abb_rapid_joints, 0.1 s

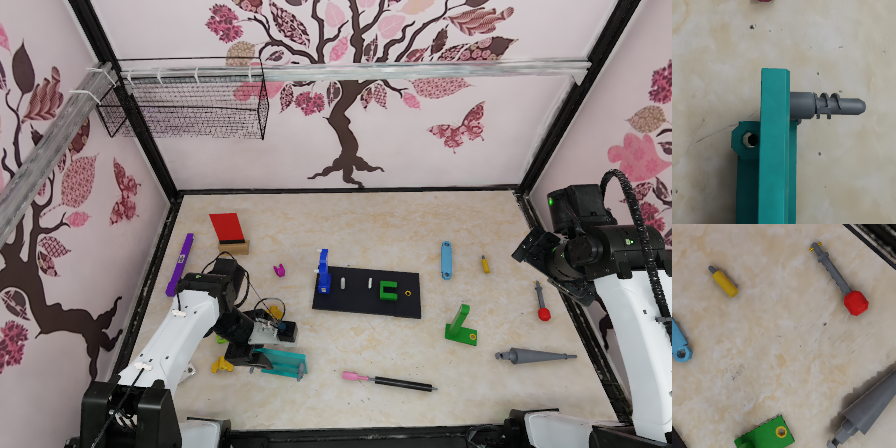R joints 1 72 92 -85 16 44, 247 -344 297, 42 -26 -87, -69 -71 -12, 89. L joints -8 75 53 -72 30 94, 173 198 113, -12 -48 -87, -98 17 4, 47. Camera -126 64 894, 64 -1 -77, -3 -100 0
T_ROB_R: MoveAbsJ [1.3,71.8,92.4,-85.5,15.9,43.8], vmax, fine, tool0;
T_ROB_R: g_MoveTo 89.2;
T_ROB_L: MoveAbsJ [-7.5,75.3,52.9,-72.2,30.2,93.8], vmax, fine, tool0;
T_ROB_L: g_MoveTo 47.4;

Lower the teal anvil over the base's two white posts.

T_ROB_L: MoveAbsJ [-9.0,74.8,51.4,-67.5,30.2,91.6], vmax, fine, tool0;
T_ROB_L: g_MoveTo 46.5;
